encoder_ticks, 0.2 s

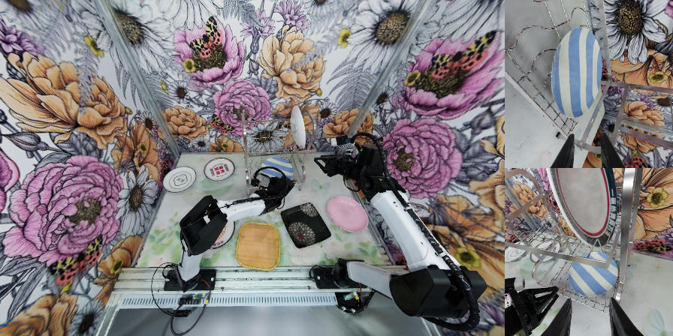R joints -3 72 68 -22 -33 -3, 382 -234 325, 78 50 -37, 46 -87 -20, 35. L joints -54 114 79 0 -36 -107, 393 -70 155, 86 -19 -47, 43 -20 88, 25. Camera -65 57 796, 65 -1 -76, -1 -100 0
2016,2863,2819,1797,1676,2015,35,1430,3348,2949,2047,1640,834,25

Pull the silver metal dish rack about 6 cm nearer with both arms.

2037,2780,2621,2052,1794,2006,43,1410,3291,2849,2044,1550,1020,33
